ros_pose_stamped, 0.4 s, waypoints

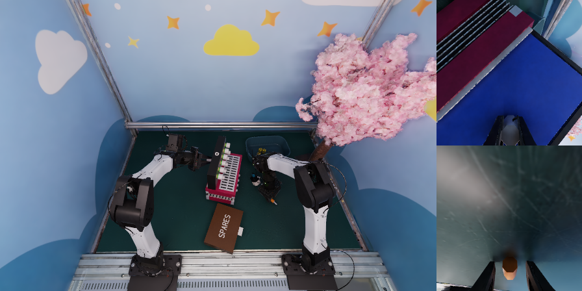R 283 -209 15, -26 -22 -94, 65 -76 0, 35. L 396 96 179, 23 -87 -43, 69 -17 70, 16. Camera -131 65 903, 65 -1 -76, -1 -100 1
right_pose: {position: {x: 0.2826, y: -0.2087, z: 0.0150}, orientation: {x: 0.924, y: 0.339, z: -0.165, w: 0.060}}
right_gripper: {position: 0.0350}
left_pose: {position: {x: 0.3959, y: 0.0956, z: 0.1789}, orientation: {x: 0.755, y: 0.382, z: -0.110, w: 0.521}}
left_gripper: {position: 0.0160}

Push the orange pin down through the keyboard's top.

right_pose: {position: {x: 0.2793, y: -0.2073, z: 0.0390}, orientation: {x: 0.924, y: 0.343, z: -0.158, w: 0.058}}
right_gripper: {position: 0.0000}
left_pose: {position: {x: 0.3968, y: 0.0965, z: 0.1807}, orientation: {x: 0.756, y: 0.381, z: -0.103, w: 0.523}}
left_gripper: {position: 0.0000}
